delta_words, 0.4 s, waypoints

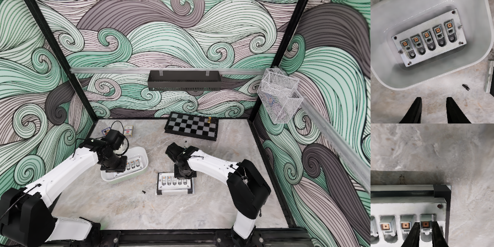R 6 770 383, -2 98 22, 100 1 3, 16. L -301 712 384, 0 98 20, 100 0 1, 31. Camera 854, 1 72 69, 100 -1 0

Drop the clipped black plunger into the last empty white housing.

R right 18 up 42 near 15 tipnear 2 ccw 6 tipright 1 open 41 L open 13
